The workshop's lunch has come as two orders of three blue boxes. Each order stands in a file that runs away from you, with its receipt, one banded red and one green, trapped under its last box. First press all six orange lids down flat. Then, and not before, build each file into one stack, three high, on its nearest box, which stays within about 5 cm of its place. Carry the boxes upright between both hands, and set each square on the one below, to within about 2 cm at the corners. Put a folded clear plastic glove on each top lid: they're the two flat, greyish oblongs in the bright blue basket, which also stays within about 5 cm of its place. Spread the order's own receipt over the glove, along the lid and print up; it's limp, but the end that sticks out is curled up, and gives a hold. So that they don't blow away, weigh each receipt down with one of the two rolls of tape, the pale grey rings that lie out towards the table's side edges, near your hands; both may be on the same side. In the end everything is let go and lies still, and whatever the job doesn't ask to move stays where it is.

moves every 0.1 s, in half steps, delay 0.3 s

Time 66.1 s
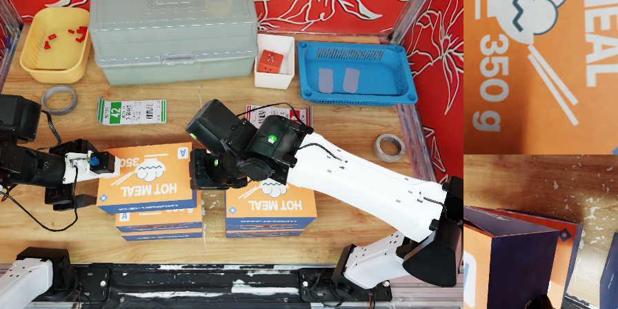C562 R486666328455588518589542519000 L445667327557579522509521403070

R470492527514506514500 L514476503513502488500
R470490531514506514500 L514476508515502489500
R470492533514506514500 L513476510515502489500
R470492533516506515500 L513476510515502489500
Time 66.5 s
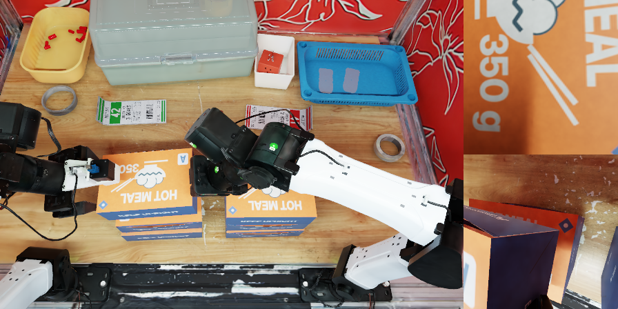C562 R486666326455588517589542519000 L445667324557579523509522403070

R470492533516506515500 L513474510516502487500
R470490533516506515500 L513474510516502487500
R470490533514506514500 L513474510516502487500
R470490533515506512500 L513474510516502487500
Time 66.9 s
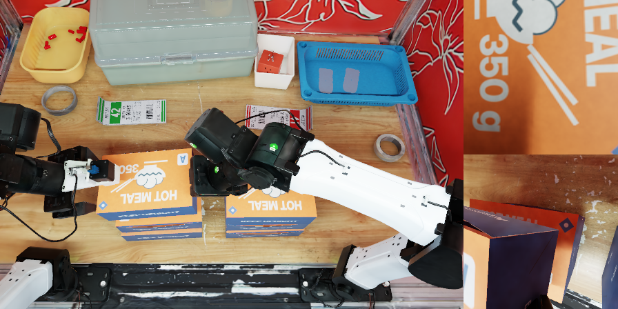C562 R486666326455588518589542519000 L445667324557579523509521403070

R471520540500502504500 L519488518516502487500
R473548547486500497500 L522500526519500486500
R472568545486500497500 L520510525518500488500
R472572538494498500500 L518510524520500488500
R485556528502500501500 L511506521518500492500
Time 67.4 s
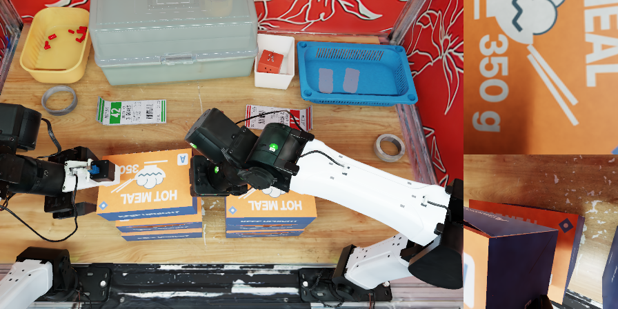C562 R486669327457589515590541517000 L445670324556580522510520403070

R496554526503502499500 L503506520517498496500
R522552530503506486500 L489498523518494503500
R550556531502510473500 L475500525515490510500
R555552528501510470500 L473498524515490512500
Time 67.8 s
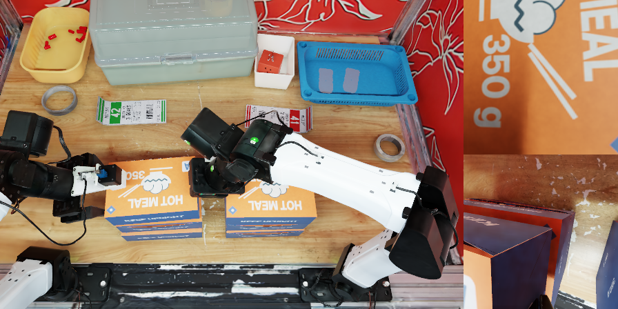C562 R487678327462592508592537514000 L446675324556580521511518402070

R579550523500514461500 L456498519512488518500
R604552515498516452500 L438500514510486523500
R605534511498518452500 L434492510510488523500
R603518506498518452500 L437482507510492523500
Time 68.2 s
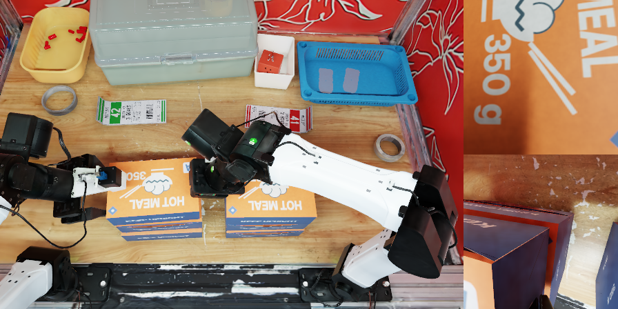C562 R487679328462592508592537514000 L446675324556580522510519402070

R591488508500516457514 L452468507512496518500
R584468510503514460506 L465458508512498513500
R597462526511522451505 L463466518511488511500
R616468539519528441500 L459476527510478508500
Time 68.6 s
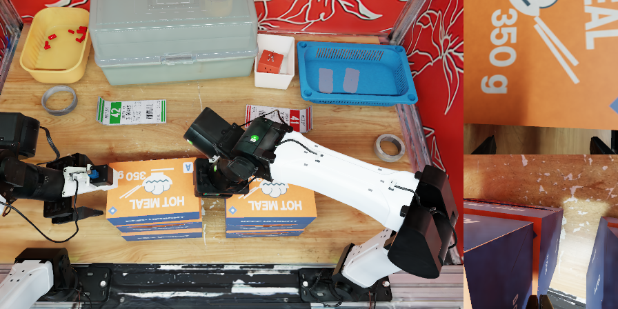C562 R490677328466594507594533511003 L441673324553582523513519403070

R615500535515526439500 L462488526509480510500
R621516541516528433507 L462496532510476508500
R627522550516530427507 L459500540510470508500
R631522565517530429510 L452506550510462506495
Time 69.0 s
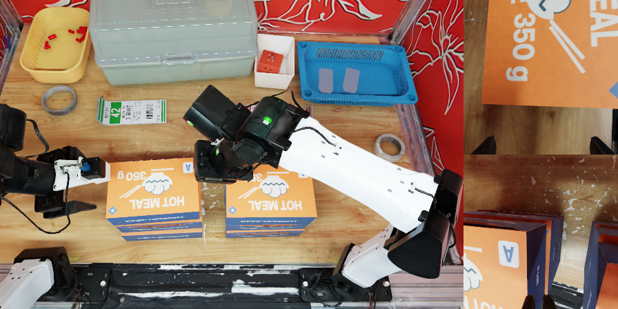C562 R492662332468593517595531508005 L438670326552582525516519403070

R639528574515528435507 L451510554510460506495
R645544574509524439509 L450516556510458506495
R626546556505518444506 L456510545510466508500
R621550548502512447500 L456508547512464509500
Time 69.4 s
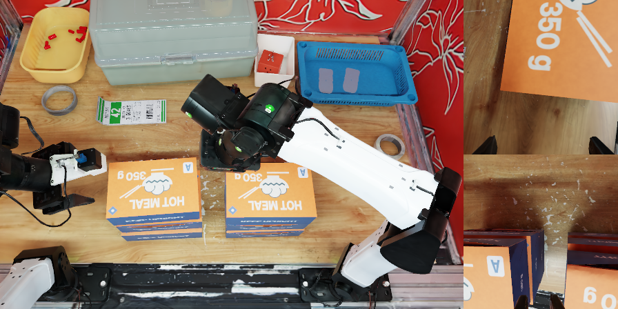C562 R499659338481595526598519502017 L436671329551581530527518405066

R621560548498510450507 L453508553512462509500
R627570554495510453507 L449512557510458508500
R629570560494510455509 L445512562510454508500
R622568555494506461506 L442510565511452511500
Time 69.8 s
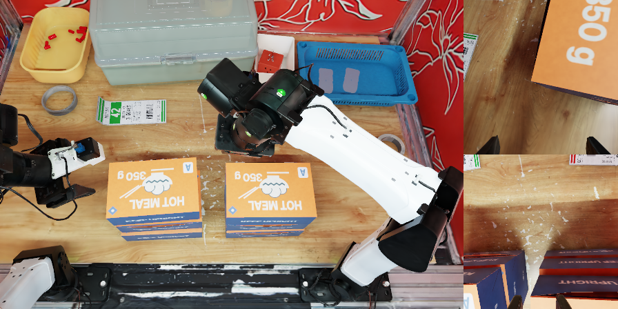C562 R507661347488594531599514497026 L434673333549580535538517409064

R616566550491502462508 L441510567513452511495
R615570547488502465505 L441508569513450511495
R612568544487502467507 L442508572513450511495
R611576541485502466505 L443506574513450511500
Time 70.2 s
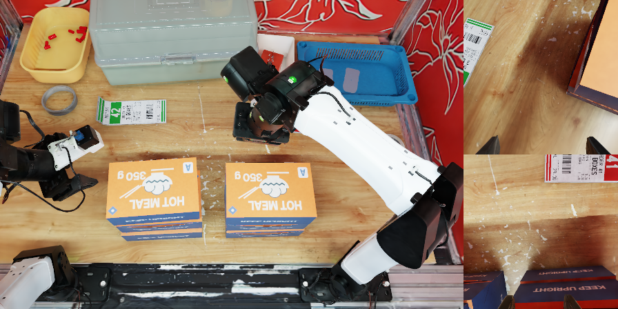C562 R517666358493595532599509493036 L431676339546579541551513415062

R609582539483502467507 L443504574515450512500
R608586538481504467505 L445504575515450512500
R608586536478504468506 L442502576515450512500
R607584534478504468500 L443500579516448513500
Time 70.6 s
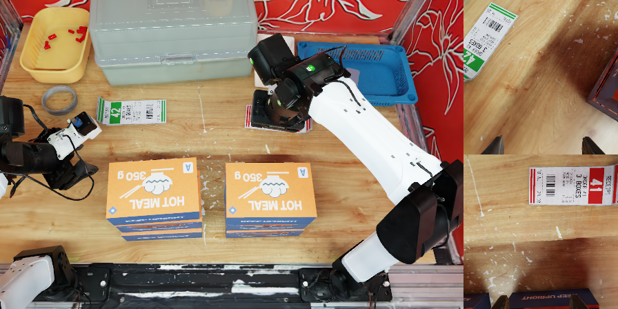C562 R525669368493594534599510493044 L428679346540579546565511425058

R608584532478504468500 L441496580517448511494
R606580531478504470500 L441494578517448511494
R606578531479506470500 L441492580517448511495
R605574533479506472500 L441492578519448512500
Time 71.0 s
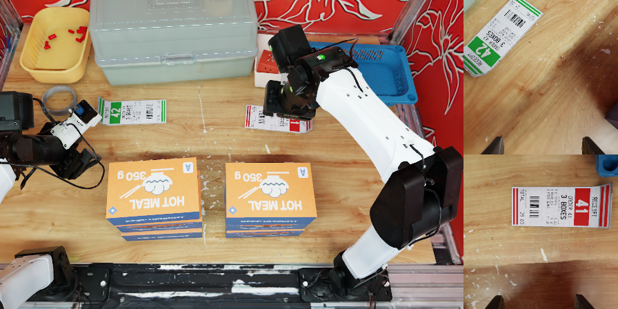C562 R533675378495594534599508493050 L427683352534580550576509436055

R606566536481506473506 L441488578520448510500
R605564535481508473506 L439486577520446510500
R606566531481508473500 L438484576520446510500
R606568527480508475500 L439482579522446511500
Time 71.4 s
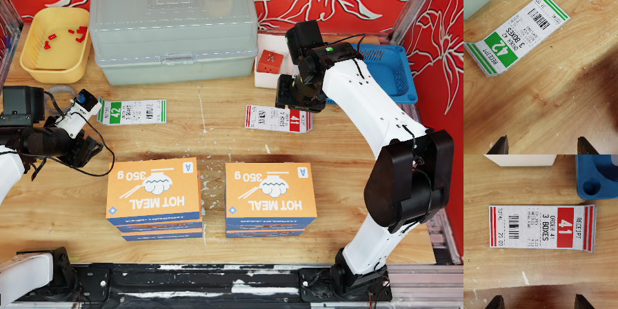C562 R541680388497594534599507492052 L425686359526580554585507448051

R607570527478508474500 L436476580522446511495
R607572527477508476500 L437470583523446511495
R606572527477508476500 L435464582524446510500
R605576522475508477500 L436458586528446511500
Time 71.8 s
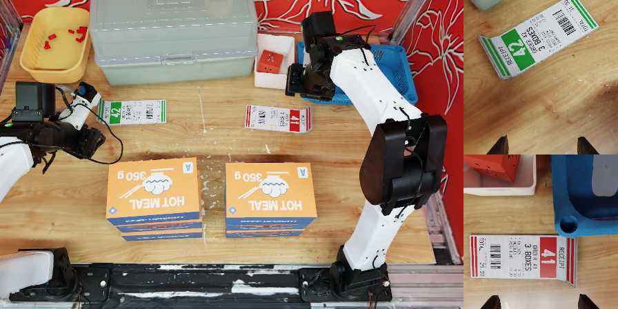C562 R550683399499593536599505491055 L424691365518581555593505462049

R600572529480508479505 L441460584527448508500
R594568535483508483505 L450462583525450508500
R579562512481508482500 L451458569525460508500
R576562515482506484500 L452458567525460508500
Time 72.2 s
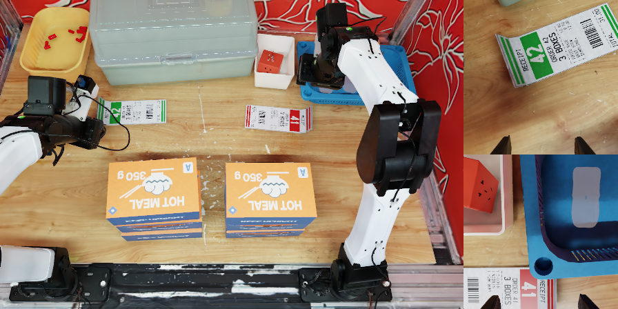C562 R558686411501592539599504490057 L422693371510582557597504478046

R577564522482506484500 L453460570523460507500
R575566512481508484500 L454460563522464509500
R581570513481510484500 L455462564522464509495
R578572505478510485500 L453460559522464509495
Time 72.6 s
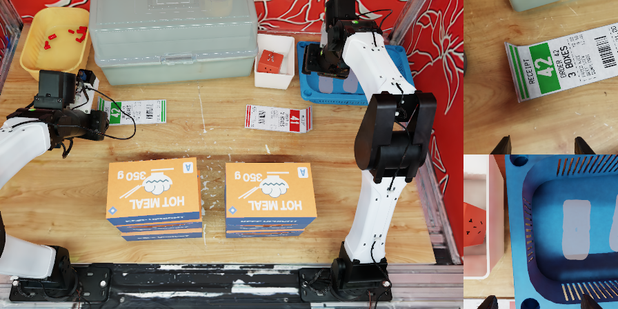C562 R561686421499590545599505491059 L423695375506582557599501488046

R577570511480510486500 L454462561522464509500
R574572493478510485500 L453458554522468509500
R572576486475510486500 L452458552523470511500
R569574482475510486500 L452456550523472511500
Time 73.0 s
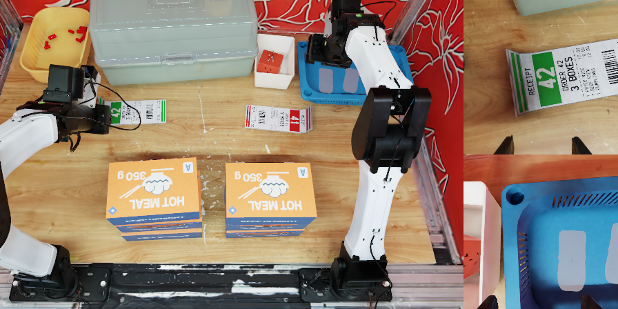C562 R564686430499587550599506492059 L424697379503583556600499495042

R568574486475512486500 L454456551523472511500
R569578482474512485500 L452456550522474511500
R568578480474512485505 L453456548523474511500
R568580475474512485500 L451456547523474513500
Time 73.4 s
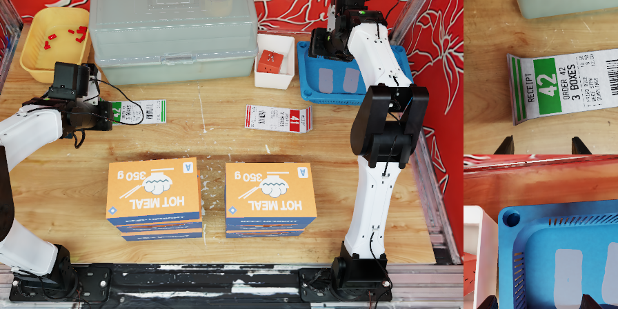C562 R566685435498585553600507493059 L424698380502583555600498500042

R569580473472512485500 L453458544521476513500
R570580476474512485500 L452458546521476513500
R568578475472512485500 L451456543521476513500
R565580466469514486500 L450456540521478513500
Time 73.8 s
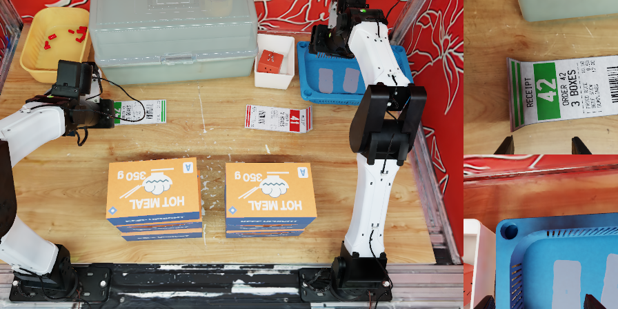C562 R567685437497584554600507494063 L425699382501583555600497503042

R562580462469514486500 L451456537522480515500
R561584453467514487500 L449456536522480515500
R561586453467514487500 L449456536522480515500
R561586453467514487500 L449458536520480514500
